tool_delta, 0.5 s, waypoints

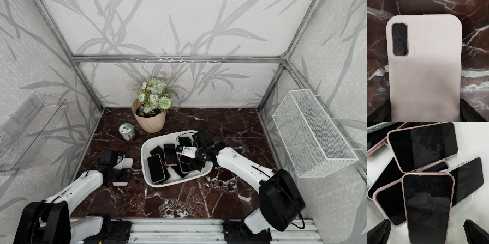R 47 744 369, -35 88 33, 22 -27 94, 87. L -323 827 301, 0 95 31, 100 1 -2, 75. Camera 847, 0 78 62, 100 0 0

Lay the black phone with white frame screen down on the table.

R500502522495502501501 L506502502500503500513
